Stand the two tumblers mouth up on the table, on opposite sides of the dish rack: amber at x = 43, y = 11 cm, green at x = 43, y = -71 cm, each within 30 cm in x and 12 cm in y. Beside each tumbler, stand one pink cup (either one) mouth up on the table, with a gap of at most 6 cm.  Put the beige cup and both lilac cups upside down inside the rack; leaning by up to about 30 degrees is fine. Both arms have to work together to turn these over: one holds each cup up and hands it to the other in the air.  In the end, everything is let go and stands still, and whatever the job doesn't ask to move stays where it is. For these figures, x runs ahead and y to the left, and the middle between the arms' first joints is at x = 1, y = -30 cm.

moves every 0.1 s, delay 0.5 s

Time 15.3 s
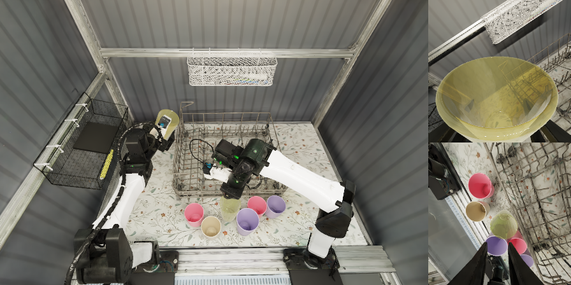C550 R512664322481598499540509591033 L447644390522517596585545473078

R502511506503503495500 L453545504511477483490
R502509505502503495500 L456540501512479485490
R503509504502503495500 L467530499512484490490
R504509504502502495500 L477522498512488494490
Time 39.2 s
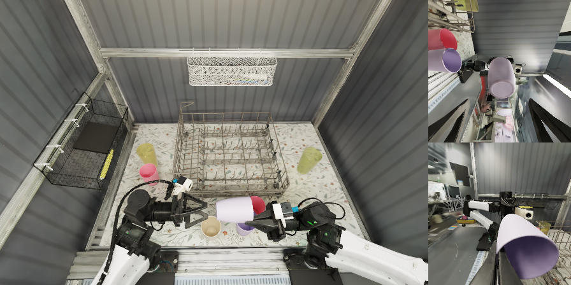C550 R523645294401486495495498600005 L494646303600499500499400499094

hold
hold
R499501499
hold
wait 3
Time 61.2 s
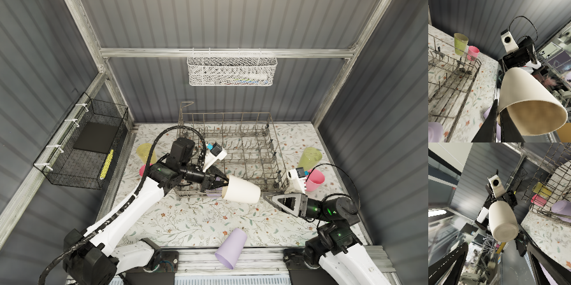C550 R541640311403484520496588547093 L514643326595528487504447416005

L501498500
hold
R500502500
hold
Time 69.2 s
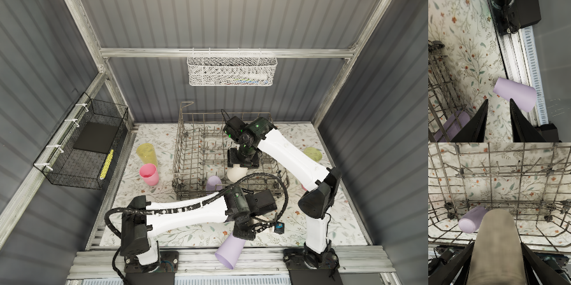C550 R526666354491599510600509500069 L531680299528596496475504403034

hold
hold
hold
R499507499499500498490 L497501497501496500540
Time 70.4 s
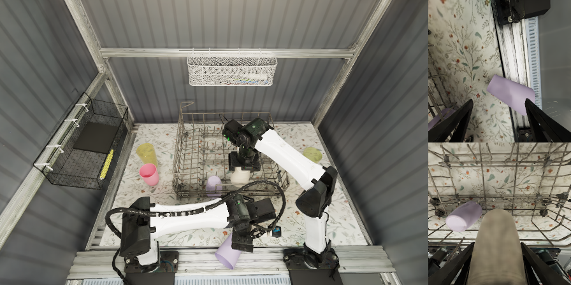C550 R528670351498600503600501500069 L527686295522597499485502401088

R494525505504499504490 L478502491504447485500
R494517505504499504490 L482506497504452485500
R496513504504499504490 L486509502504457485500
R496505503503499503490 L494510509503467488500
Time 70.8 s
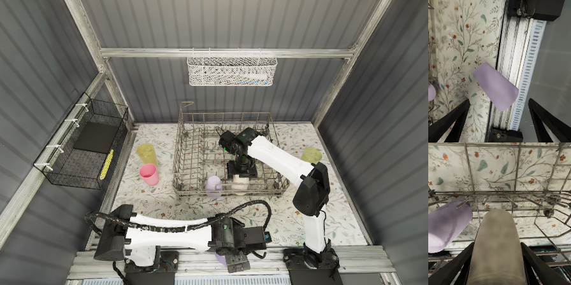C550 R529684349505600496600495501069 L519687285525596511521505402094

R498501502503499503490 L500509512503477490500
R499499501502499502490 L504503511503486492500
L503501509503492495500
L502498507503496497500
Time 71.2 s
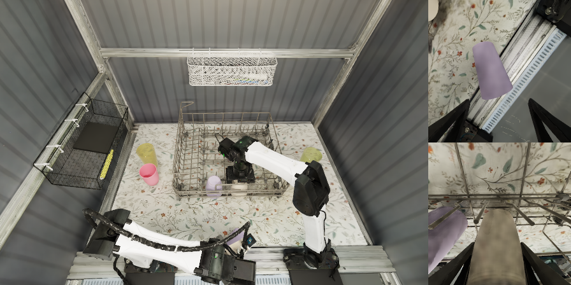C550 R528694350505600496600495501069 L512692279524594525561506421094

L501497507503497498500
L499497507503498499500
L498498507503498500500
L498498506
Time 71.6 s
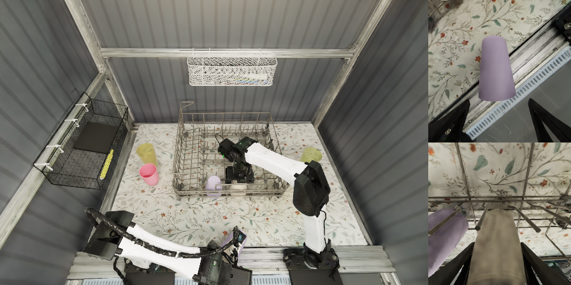C550 R527695350504600497600496501069 L511696279525592531576501435094

L498498504
L498499503
L499499501
hold
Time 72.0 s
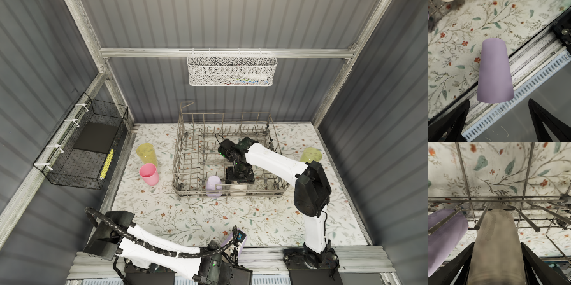C550 R527695350503600498600497501069 L512696280527591532578500437094

hold
hold
hold
hold
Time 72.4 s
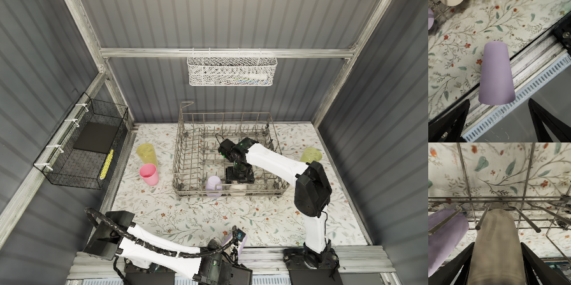C550 R527695350503600498600497501069 L512696281527590534578500438094

hold
hold
hold
R501499499500501500525 L502506505498499500500
R501499499500501500525 L503513510496498502500
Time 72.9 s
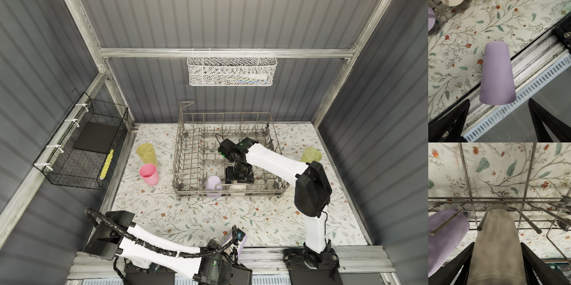C550 R527695350502600499600498501069 L512696281526590535578501438094

R500491499500501500522 L505525513496498502500
R500483499 L506536512495500503500
R500468499 L507537507495502502500
R499455500 L511532504496503500500
R501458499 L512526502497504498500
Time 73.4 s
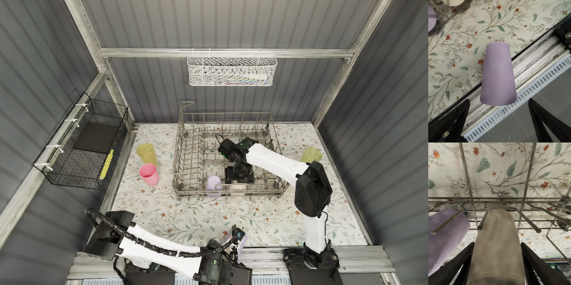C550 R527694350502600499600498501082 L512696282525590535580501439094

R504468495497500497500 L511524501497504498500
R506488492495500495500 L509517500497504498500
R506500493495500495500 L507510498498503498500
R503509495495500495500 L505506496498503499500
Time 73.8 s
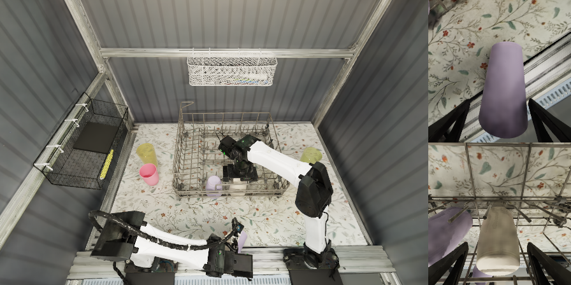C550 R527688351501600500600499501093 L512705288520592534582503443094

R501510498496501496500 L503505495498503499500
R500510499497501497500 L502505495498503500500
R499510500497501497500 L501505495498503500500
R498509501498500498500 L501505496
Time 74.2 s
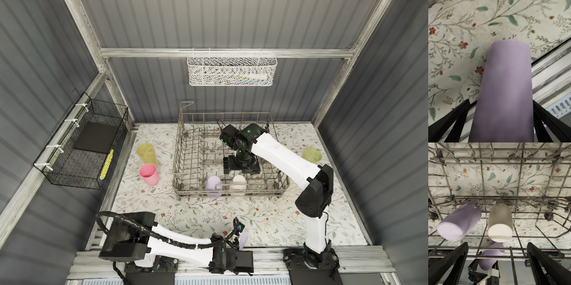C550 R526675352498600503600502501093 L513710290520592533582503443094

R498506501 L500504497
R499502501 L500502498
hold
R499498501
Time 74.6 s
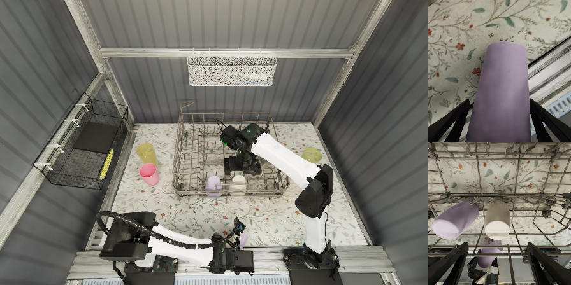C550 R528676350501600501600499501093 L515711290522592533581501442094

R499498501
hold
hold
hold
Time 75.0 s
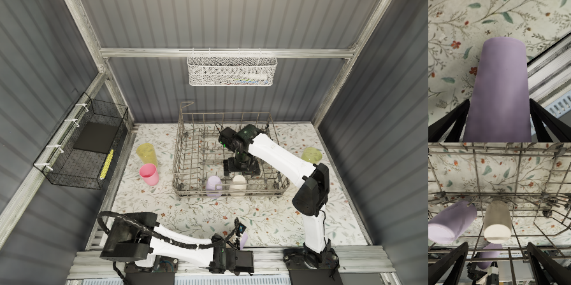C550 R527678350503600498600497502093 L515712289522592531580501440094

hold
R502491497500501504500 L500500501500499500460
R503483495499501508500 L500500501500499500460
R506461488499502520500 L500500501500499500460
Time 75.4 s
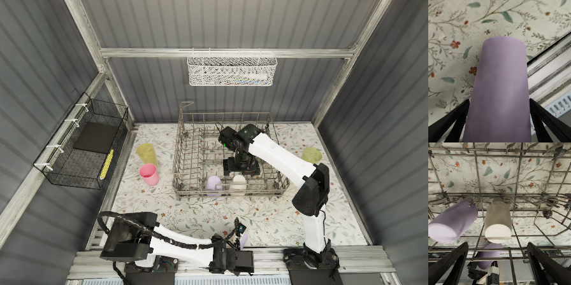C550 R527678350502600499600498502093 L515712289522592531580501440094

R509440481499503530500 L500500500500500500460
R513420472501503540500 L500500500500500500460
R511410466502502546500
R509416456501499547500 L500490500
R506423452501497547500 L500481500
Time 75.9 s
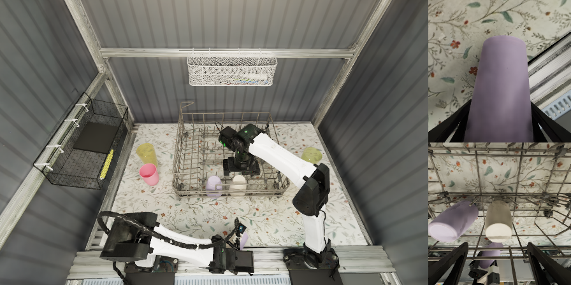C550 R527677350500600498600500501093 L515712289522592531580501440082

R505441450500494541500 L501461505503503498490
R504452451501493537500 L504442510505506495490
R501466460502492529500 L507427523512514489490
R499475469503493523500 L506422536520521486490
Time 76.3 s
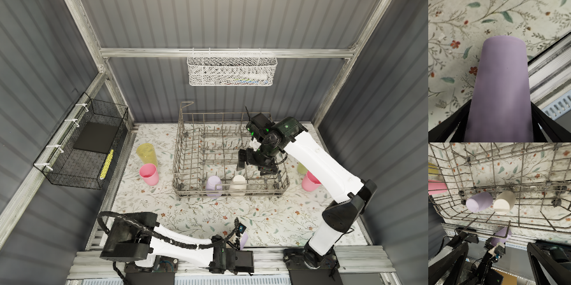C550 R534653342466594503594534494093 L515712289522592531580501440082

R495483484503494516500 L503424546528526485490
R494489494503495511500 L505426550533529484490
R493492501503496508500 L507429549536531484490
R494494502503496507500 L511427547539532483490
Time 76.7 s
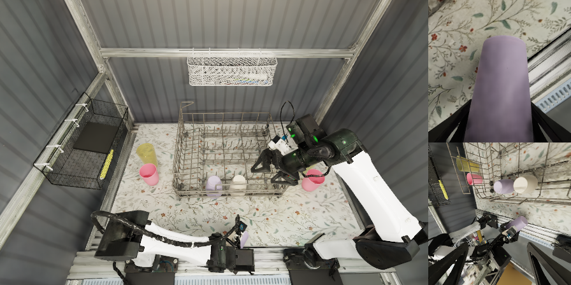C550 R539637328437577504577563494093 L514706289522593531579502439082

R495495502503497506500 L515426539538532482490
R495495503503497506500 L518425532538531481490
R496495502503497505500 L519430523534529482490
R498495501503498503500 L519435517531526483490
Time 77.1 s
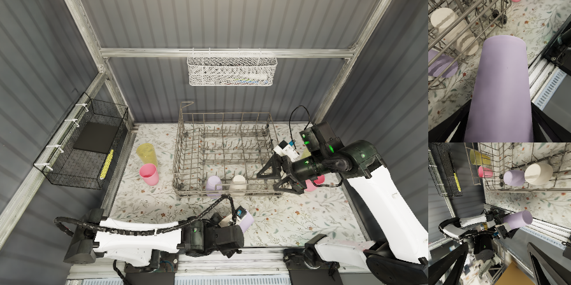C550 R540632320426567502567574496093 L515682302546579541563503422082

R499497500502499502500 L517443510526521484490
L515450504521518485490
L512459499516513487490
L509464497511509488490
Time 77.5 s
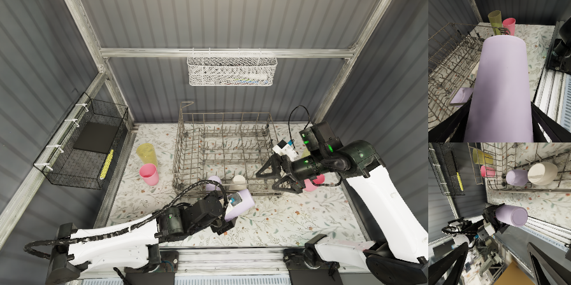C550 R539632320424565501565576497093 L514667317566558548544523413082

L507469497509506489490
L505472498507504490490
L504473499506503490490
L504473499506503490490
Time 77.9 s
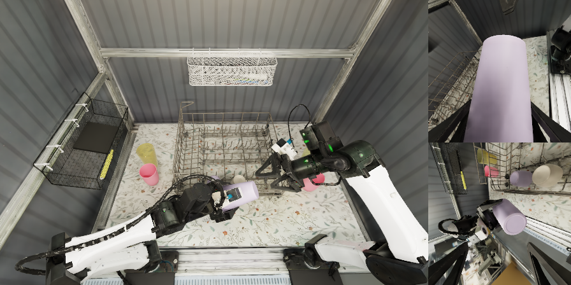C550 R538631321422563501563578500093 L517659322576545546532535412082

L504475500505502491490
L503482500504501493490
L503489501502501496490
L501494501
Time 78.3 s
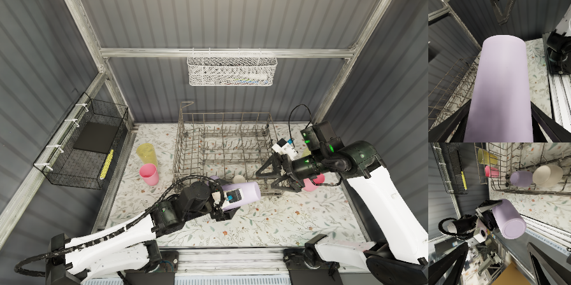C550 R538631320422563502563578500093 L518657322580541543528539412082

L500498501
L500499500
hold
hold
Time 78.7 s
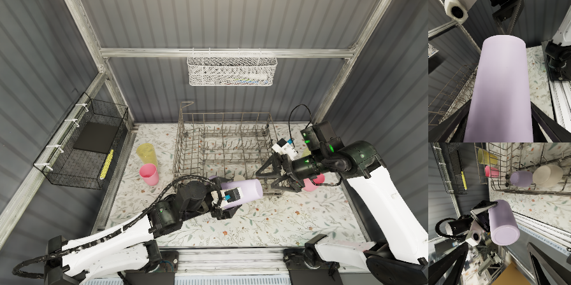C550 R538631320422563502563578500093 L519651322584533543529541413082

R497505499500501501500
R494509497501501503500
R487515496502502506500
R479516498504503509500
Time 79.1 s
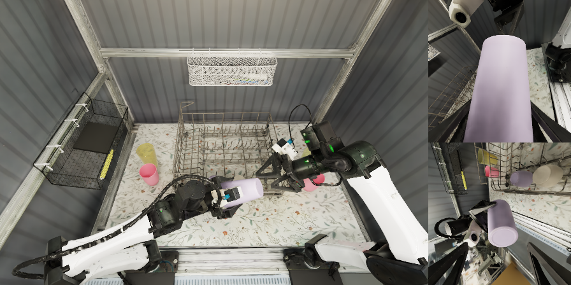C550 R538631320422563502563578500093 L519650322584532543529541413082

R470516502505503508500
R464512509505503506500
R466507514505504505500
R470505516504505504500
R480501514503505503500
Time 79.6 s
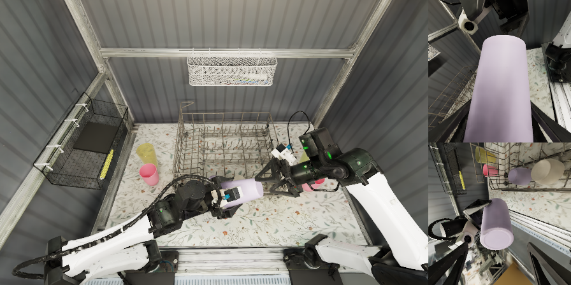C550 R538635319421562502562579498093 L519650322584532543529541413082

R487498512503503502500
R492497509503502502500
R494498506
R495498505
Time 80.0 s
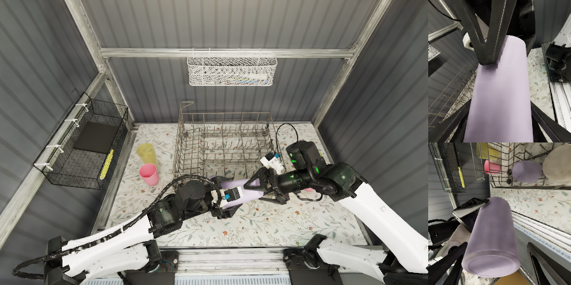C550 R530642316419558501558581500093 L519650322584532543529541413082

R495499504
R496500503
R497500502
hold
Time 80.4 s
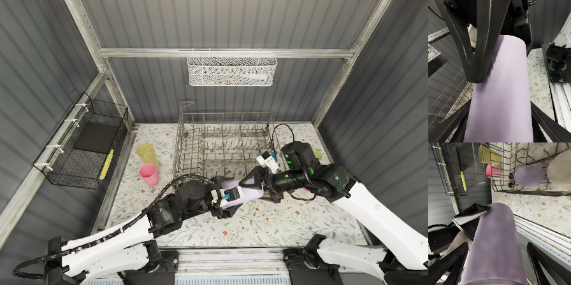C550 R526643319418557505557582499093 L519650322584532543529541413082

hold
hold
hold
R500501500499500500460
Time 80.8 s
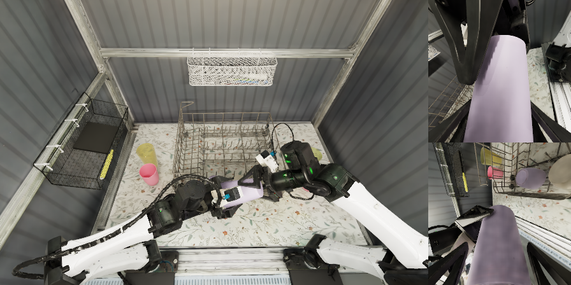C550 R526642320418556506556583500093 L519650322584532543529541413082

R500500500499500500460
R500500499500500500460
R499498499500499501460
R499498499500499501460
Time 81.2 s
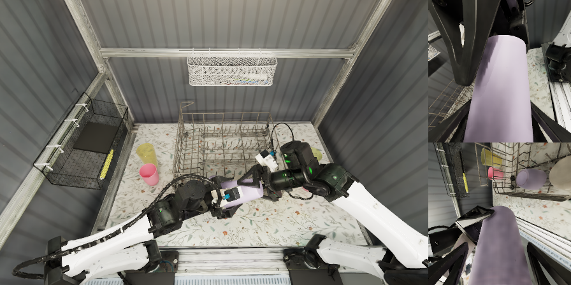C550 R525642320417556507556583500093 L519650322584532543529541413082

R499498499500499501460
R499498499
R499498499
R499498499
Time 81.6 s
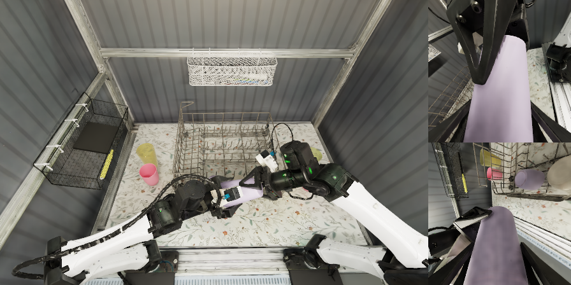C550 R526643320418557507557582500070 L519650322584532543529541413082

R499498499
R499498499
R499498499
R499498499
R499498499
R499498499
R499499499
R499498499
R499498499
R499498499
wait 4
R499498499 L501501500500500500514
L501501500500500500513
L500501500500500500512
R502500502
R503501503501503498490
R504502504501503498490
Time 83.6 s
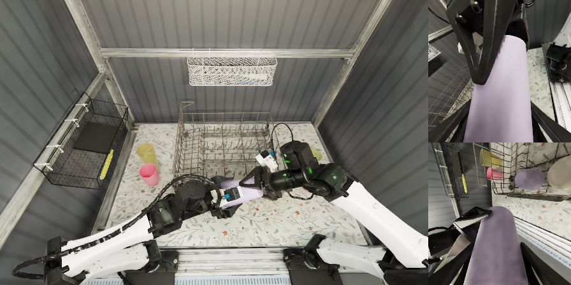C550 R526643320418557507557582500070 L519650322584532543529541413082

R504502504501503498490
R503502503501503498490
R503501503501503498490 L493499496
R503501502 L487497493
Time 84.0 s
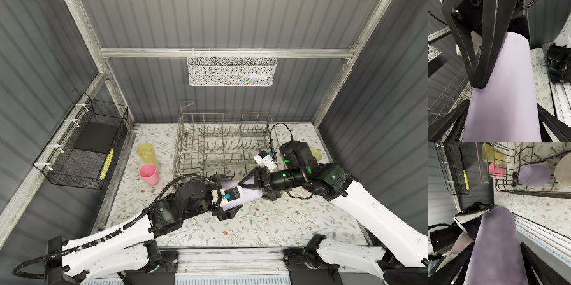C550 R524642319416555504555584500070 L519650322584532543529541413094

R507499504501502496490 L473492486
R511498506501502493490 L462492480
R523496514502502486490 L458496477498500504500
R532500521502503479490 L459500478497500505500
R546508531502504469490 L468505483496500507500
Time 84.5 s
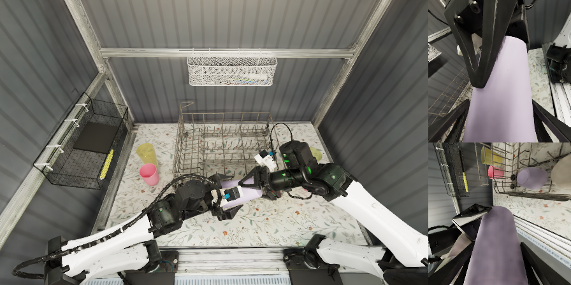C550 R525643320417556506556583500070 L519650322584532543529541414094

R555516534501503462490 L475506487496500507500
R558529537499501457490 L485507492497500506500
R558539538496499455490 L492509497497500505500
R549551533493496456490 L495509499498499504500
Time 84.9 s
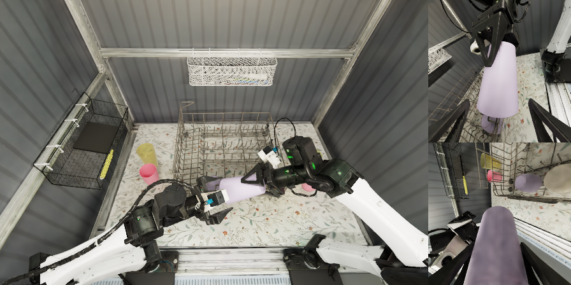C550 R528639323421560510561580501070 L508642316586526544531542415094

R540555530492495458490 L497505499499500503500
R530554521491494463490 L497504499
R524549516492495468490 L497504500
R518538509494496475490 L498503500
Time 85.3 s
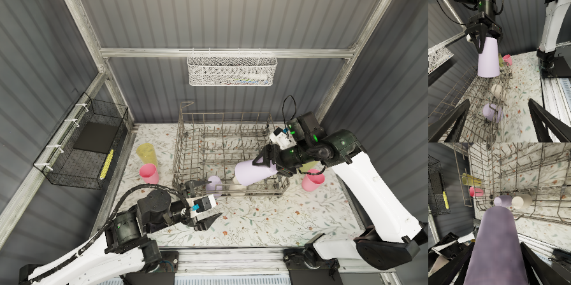C550 R541638338444581519582557499070 L501641312586528544530541414094

R514529503494496480490
R511520498495497486490
R510515495495498490490 L500498500
R509511493495498493490 L500497500
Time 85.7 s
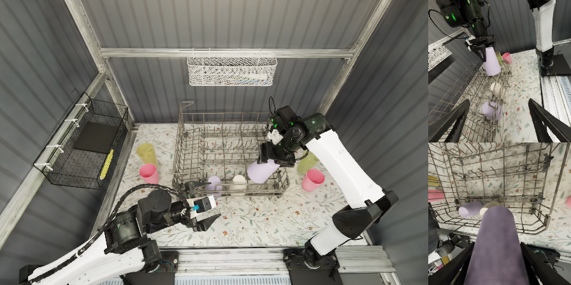C550 R550653350477597512597523498070 L500642312585530543530541414094

R508510492494498494490 L500497500
R507510492494498494490
R507510492494499495490
R506510493494499495490
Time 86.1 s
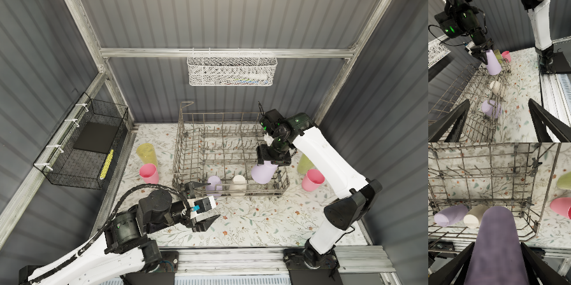C550 R552660353492599511600509500070 L500643312584532543529541413094

R504509494495499496490
R502505497497499498490
R501502498
hold
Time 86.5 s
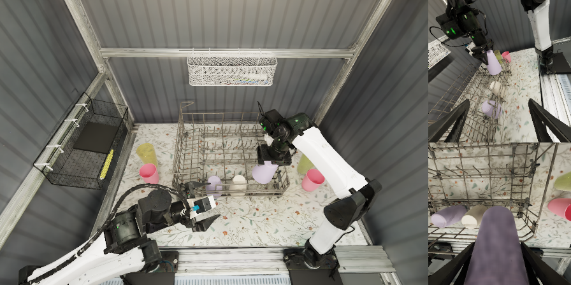C550 R553660353493599511600507500070 L500643312585531543529541414094

hold
hold
R500505499498501499490
R499511499496501497490
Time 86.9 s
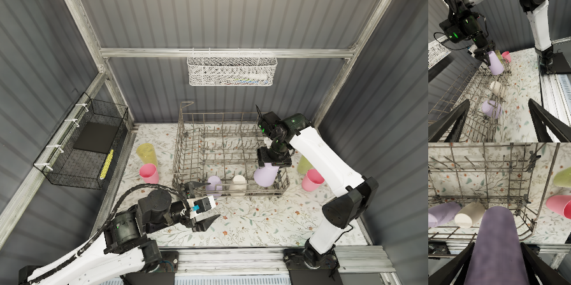C550 R554662352497600506600503501070 L500643312585531543529541414094

R500517499495501496490
R500521500495501496490
R500522501497501497490
R499521504
R498520505
R497519506
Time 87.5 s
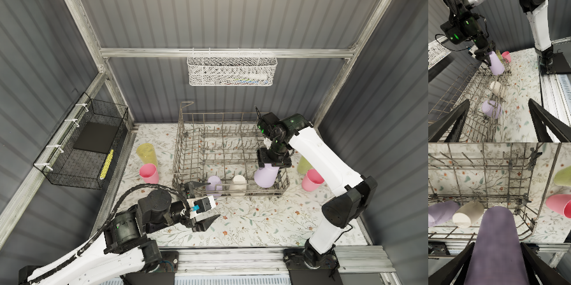C550 R554664351498600504600502502070 L500643312585531543529541414094

R496517507504501502490
R496515507504501502490
R497520506503501502490
R497527506
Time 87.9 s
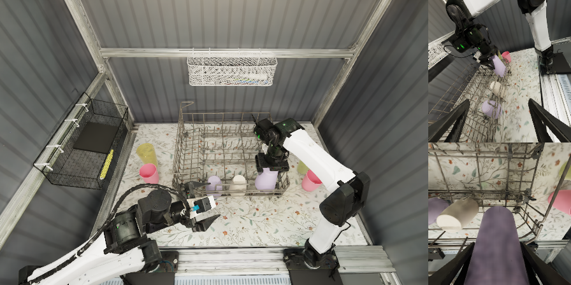C550 R555672350503600497600497502070 L500643312585531543529541414094

R497532506
R498536504
R500533500497501498490
R497521506
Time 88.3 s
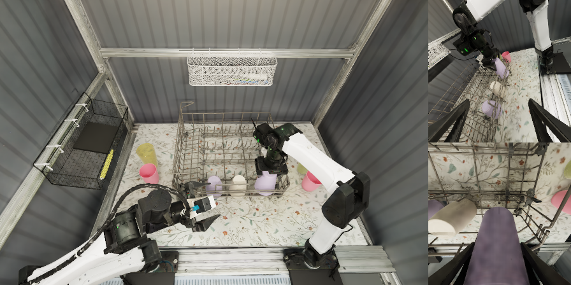C550 R555675350502600499600498502070 L500643312585531543529541414094

R497513506
R497511505
R498508505
R498507504
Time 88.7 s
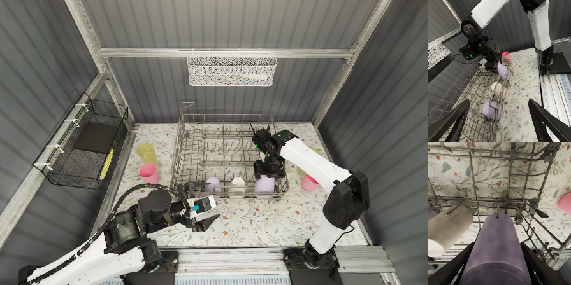C550 R555684350503600499600497502070 L500643312585531543529541414094

R498507504
R498507504
R498507504
R498507504
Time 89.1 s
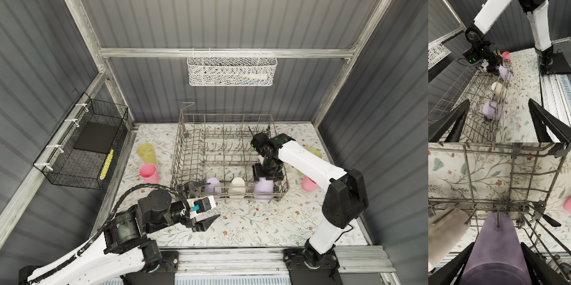C550 R555688350503600498600497502070 L500643312585531543529541414094

R498507504
R498507504
R498507504501501501525
R498506504501501501525
R498506504501501501522
R498503505
R499502504
R500502502
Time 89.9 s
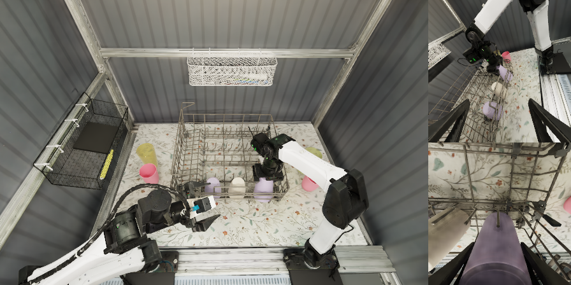C550 R555688350503600499600497502071 L500643312585531543529541414094

R500491500
R500480500
R500457500
R501438500
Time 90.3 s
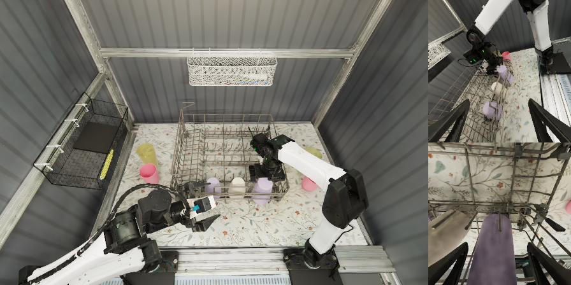C550 R554690351502600500600498502093 L500643312585531543529541414094

R503432496501501501500
R506437490500501501500
R508455485500501500500
R508467486501501501500
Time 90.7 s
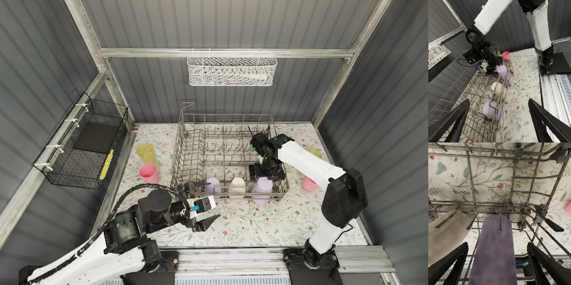C550 R554687352502600500600498502093 L500643312585531543529541414094

R507483488
R505486491
R503486494
R502485495503501502500
